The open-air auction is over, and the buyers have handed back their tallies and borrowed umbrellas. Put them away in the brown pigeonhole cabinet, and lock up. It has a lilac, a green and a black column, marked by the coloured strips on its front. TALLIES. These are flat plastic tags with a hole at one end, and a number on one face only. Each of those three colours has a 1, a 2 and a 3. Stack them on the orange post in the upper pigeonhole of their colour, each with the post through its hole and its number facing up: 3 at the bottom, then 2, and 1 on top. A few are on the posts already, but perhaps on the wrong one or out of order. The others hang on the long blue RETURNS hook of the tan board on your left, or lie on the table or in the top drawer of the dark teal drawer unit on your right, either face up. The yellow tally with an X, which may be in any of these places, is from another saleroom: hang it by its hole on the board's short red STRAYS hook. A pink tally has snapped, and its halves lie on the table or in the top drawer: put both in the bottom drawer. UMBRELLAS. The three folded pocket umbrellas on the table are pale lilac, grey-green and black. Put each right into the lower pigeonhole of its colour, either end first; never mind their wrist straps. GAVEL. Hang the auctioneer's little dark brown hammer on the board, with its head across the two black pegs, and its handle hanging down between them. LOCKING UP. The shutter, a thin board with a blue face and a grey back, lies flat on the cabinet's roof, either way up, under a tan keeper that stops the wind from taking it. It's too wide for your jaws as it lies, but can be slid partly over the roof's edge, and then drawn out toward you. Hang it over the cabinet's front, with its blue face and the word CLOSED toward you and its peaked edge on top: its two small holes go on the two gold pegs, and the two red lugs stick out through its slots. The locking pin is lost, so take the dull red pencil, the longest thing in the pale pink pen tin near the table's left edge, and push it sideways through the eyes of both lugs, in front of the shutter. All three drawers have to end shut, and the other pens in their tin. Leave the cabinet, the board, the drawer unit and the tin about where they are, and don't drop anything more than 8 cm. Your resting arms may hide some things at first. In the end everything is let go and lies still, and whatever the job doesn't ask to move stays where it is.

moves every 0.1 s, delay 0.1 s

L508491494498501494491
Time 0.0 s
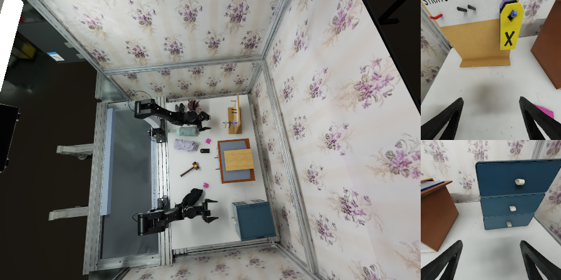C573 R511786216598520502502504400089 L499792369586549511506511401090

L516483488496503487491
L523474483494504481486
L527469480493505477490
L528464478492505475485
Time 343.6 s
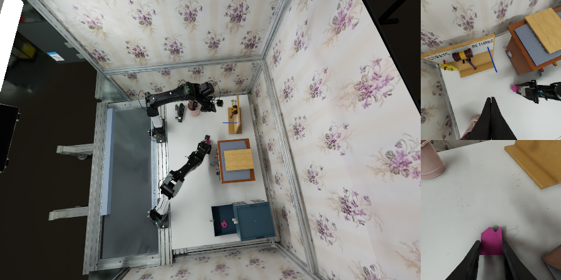C573 R495807333528565571593500463033 L508747370558580481470499405000

R498488459496499502490
R495494460495498503490
R491493459495497503490
R490489451495497503490
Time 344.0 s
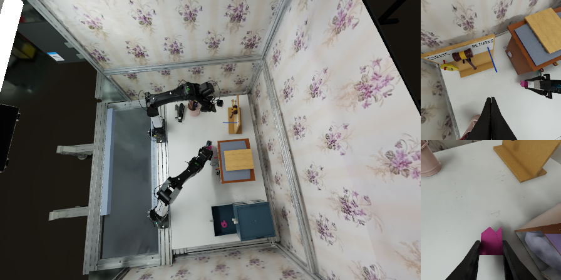C573 R496806321529568568592500461033 L508747370558580481470499405000

R493486462497497502490
R495486462497497501490
R493489460496496502490
R489492451494496503490
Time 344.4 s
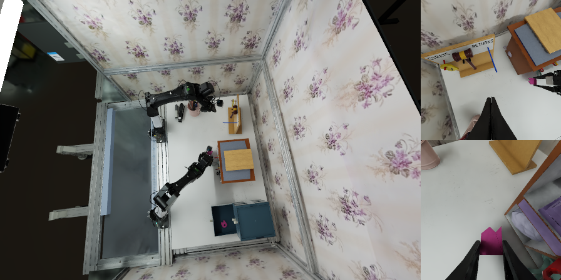C573 R497803310529570566592499461033 L508747370558580481470499405000

R491492460496497503490
R491491461496497503490
R490493459496496503490
R489494452495496504490
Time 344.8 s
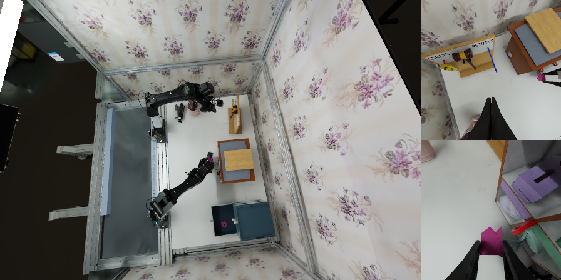C573 R498800299529572563591499460033 L508747370558580481470499405000

R490494460496496504490
R490493461496496504490
R488495460496495504490
R487495453495495505490
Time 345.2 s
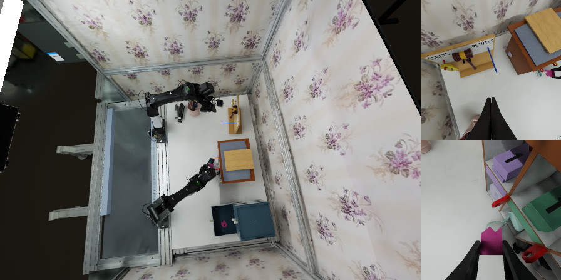C573 R500798286529574560591498459033 L508747370558580481470499405000

R488496461496496504490
R488495462496496505490
R486496460496495505490
R487495454495495506490
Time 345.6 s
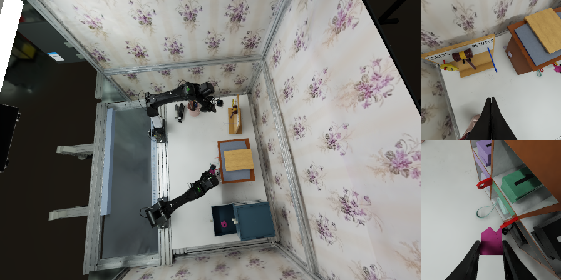C573 R502796275528577557591498459033 L508747370558580481470499405000

R488495462497496505490
R487494465497495505490
R489492465497494505490
R491489460497494504490
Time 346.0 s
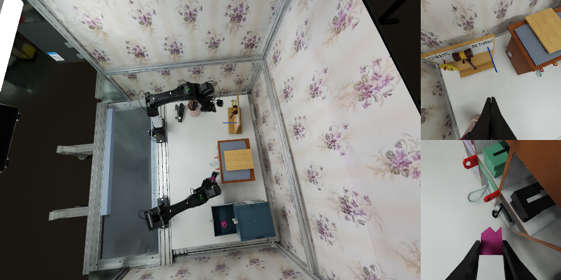C573 R503796262526581553591498458033 L508747370558580481470499405000

R493487468499496503490
R492486469499495503490
R492486468499494504490
R495485463498495504490
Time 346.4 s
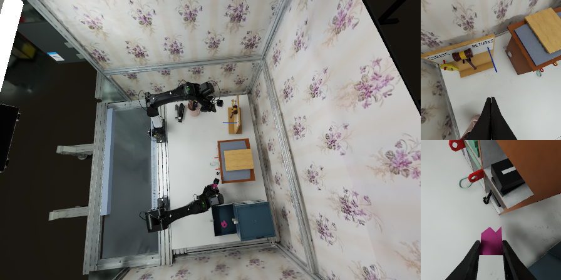C573 R506794250526582550591497458033 L508747370558580481470499405000

R493489470499496504490
R490494471499495506490
R490496470499494507490
R494495464499495508490
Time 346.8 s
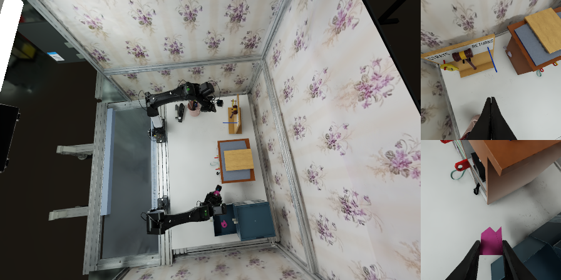C573 R510790240527584548590494457033 L508747370558580481470499405000

R492497471499496507490
R489497473499495508490
R489497472499495508490
R494495466499496508490
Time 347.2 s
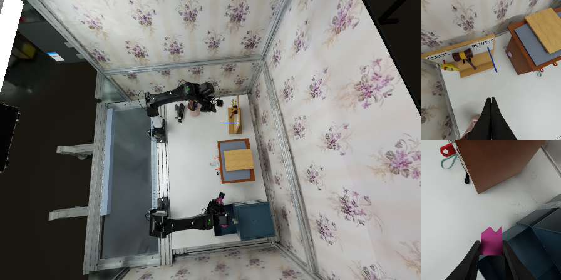C573 R514788228526586544591494458033 L508747370558580481470499405000

R491497472500497508490
R490498473500496508490
R490498472500496509490
R494496467499496509490
